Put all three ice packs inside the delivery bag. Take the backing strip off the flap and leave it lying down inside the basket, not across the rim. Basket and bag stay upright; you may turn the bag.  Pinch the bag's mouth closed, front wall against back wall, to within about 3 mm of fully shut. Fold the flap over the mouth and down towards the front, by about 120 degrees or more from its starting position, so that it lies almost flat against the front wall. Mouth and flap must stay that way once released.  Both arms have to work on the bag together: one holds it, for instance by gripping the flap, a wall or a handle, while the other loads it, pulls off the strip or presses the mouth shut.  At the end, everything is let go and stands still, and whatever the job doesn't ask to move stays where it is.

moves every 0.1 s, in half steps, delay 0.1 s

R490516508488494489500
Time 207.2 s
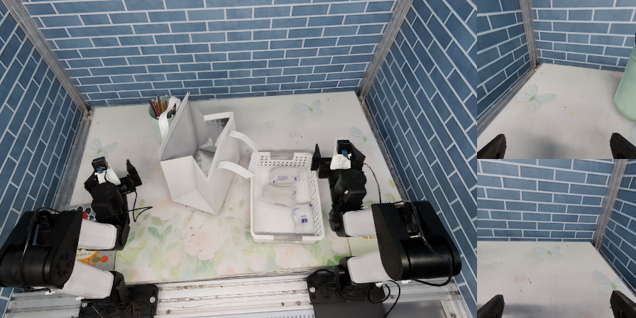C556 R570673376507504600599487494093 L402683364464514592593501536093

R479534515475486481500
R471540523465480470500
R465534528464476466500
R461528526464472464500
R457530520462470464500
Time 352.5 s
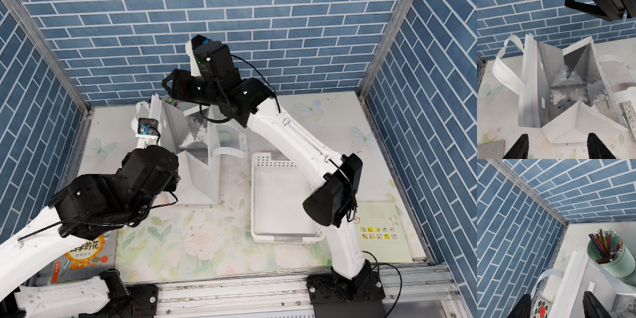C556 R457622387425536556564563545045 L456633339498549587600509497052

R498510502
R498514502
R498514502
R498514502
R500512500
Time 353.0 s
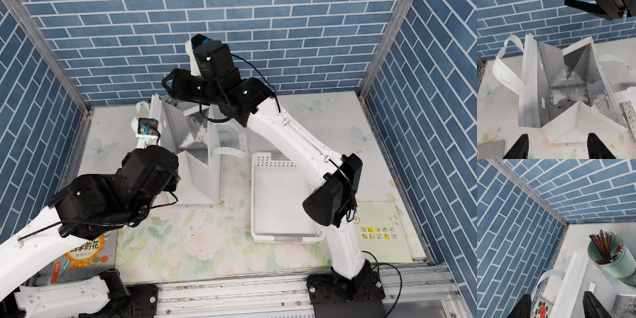C556 R457622388425536556564563545045 L456633339498549587600509497052

R500508500
R500506498
R500506498
R505500520493496514500 L491508516502496498522
R508496540489494529500 L482516533504492496522
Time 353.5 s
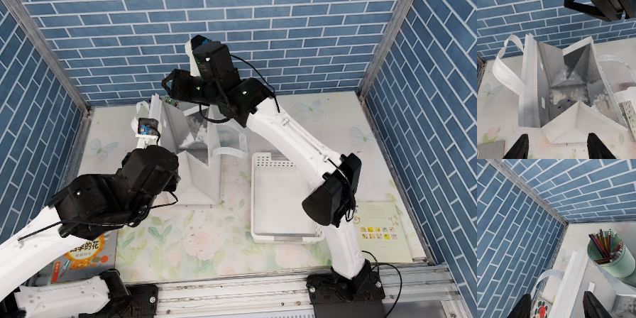C556 R456622388425536556563563545045 L456633339498549587600509497057

R521502563484492541500 L474526543504486496512
R530504578482490549500 L474528545504486496500
R519500557486488541500 L486516533506490494500
R518494549488484543500 L488522535504490496500
R520494543488480545500 L490528538502490498500
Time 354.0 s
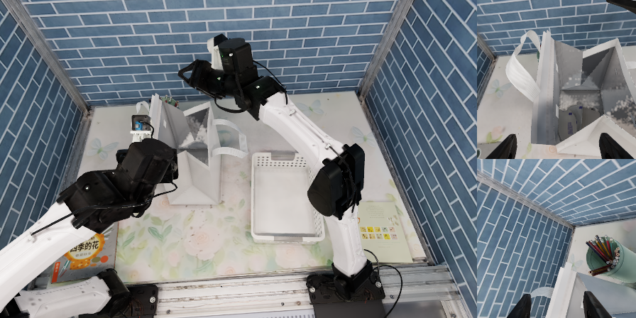C556 R465627402419527552550580535045 L449638346489547587599508508073

R515494529490482538500 L490528536500490500500
R517506529486480535500 L497528532500492500500
R523514527484478535500 L501522528502494498500
R517526515480470535500 L497526526500494500500
R514540509476468533500 L495532526496494502500
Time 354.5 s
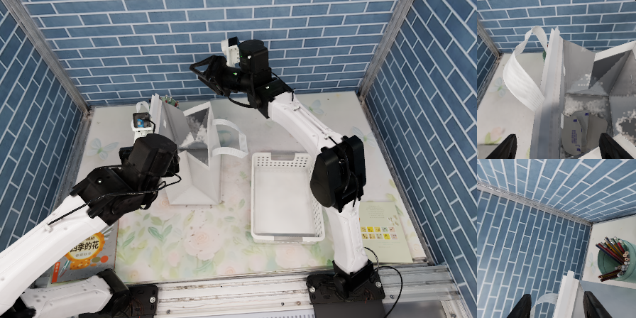C556 R470631409411514543528592528045 L447642352483547586599508515073

R506542498475464531500 L497524518496496502500
R501540488475462529500 L501516512
R499538480475460525500 L504508504500500500460
R499536478477464521500 L504506504500500500460
R499528480483470515500 L504508504500500500460
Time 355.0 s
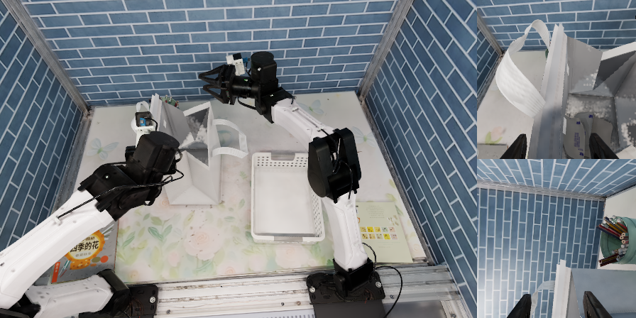C556 R472642412403506525509599511045 L446645354480548585598510518045

R497524484487476511505 L504508504500500500466
R493520488492482508505 L502508502500500500475
R492516492496486506500 L502506502498500500493
R494514496498490504500 L498512500
R494508498500492504500 L498510498
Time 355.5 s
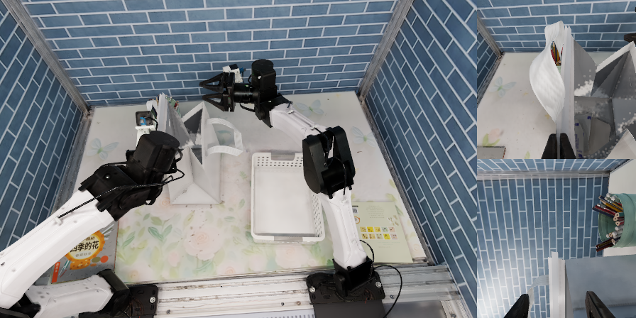C556 R471649410401503513503600501049 L447644355481547586598508517004

R494504498500492504500 L498510498
R494502500502492504500 L498510500
R494498500502492504500 L498510500
R496492500504494504500 L498510498
R496488498506496504500 L498510498
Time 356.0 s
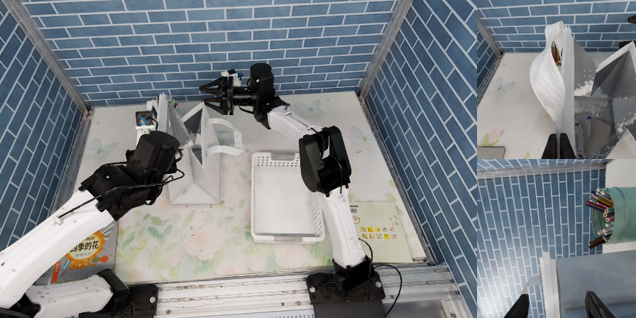C556 R470653410401503510503600496049 L447644355481547586598508517004

R498484498508498504500 L498510498
R498484498508498504500 L498510498
R498486498508498502500 L498510498
R498488498506498502500 L498510498
R498490498506498502500 L498510498
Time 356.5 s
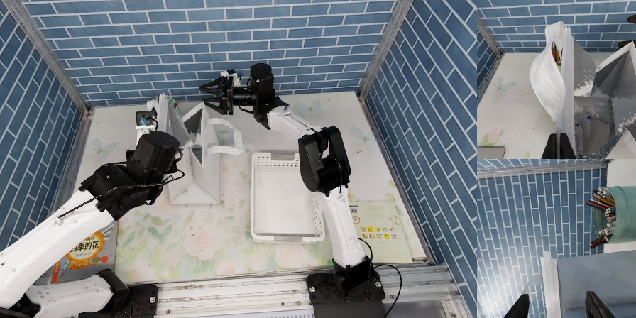C556 R470653410400502509502600496049 L447644355481547586598508518004

R498490498506498502500 L498510498
R498492498 L498510498
R500496500 L498510498
L498510498
L498510498
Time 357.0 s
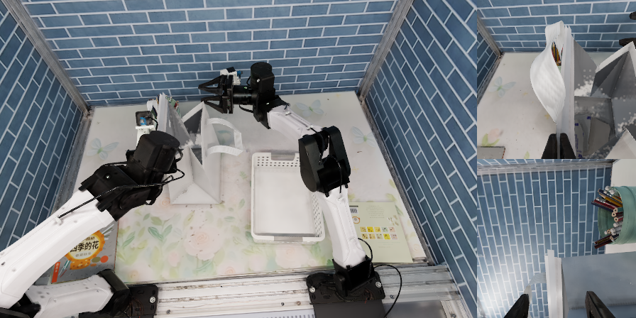C556 R470651410400501508501600499049 L447644355481547586598508518004

R500504500 L498510498
R500504500 L498510498
L498510498
L498510498
L498510498
L498510498
L498510498
L496510498
L496510498
L498510498
L496510498
L496510498
L496510498
L496510498
L496510498
L496510498
L496510498
L502506498498498502497
L508500498500494498497
L522502499500494496497
L534502500502494494497
L538504498502496494497
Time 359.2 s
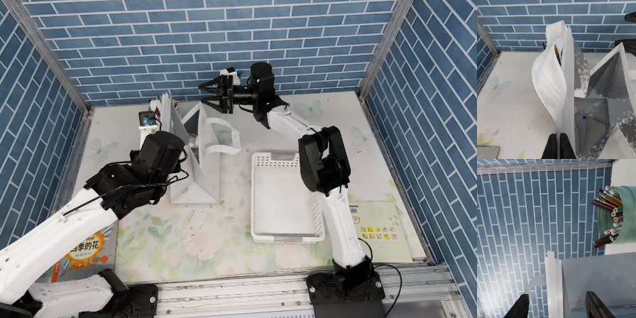C556 R470651410400501508501600499049 L450645355481547586598506518004

L540504498502498494497
L540502498502498494497
L542504498502498492497
L542504496502500492497
L540506496502500492497
